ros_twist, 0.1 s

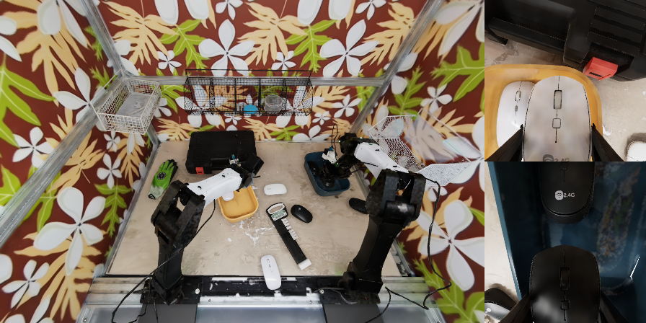R 428 -340 83, 9 15 -98, 14 -98 -14, 60. L 416 80 88, 55 14 -82, 33 -94 7, 60. Camera -46 63 795, 63 0 -78, 0 -100 0

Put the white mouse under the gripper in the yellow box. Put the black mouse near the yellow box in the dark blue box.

right_twist: {linear: {x: -0.004, y: -0.003, z: -0.036}, angular: {x: -0.01, y: -0.06, z: 0.00}}
right_gripper: {position: 0.054}
left_twist: {linear: {x: 0.009, y: -0.005, z: -0.043}, angular: {x: 0.00, y: 0.00, z: 0.00}}
left_gripper: {position: 0.055}
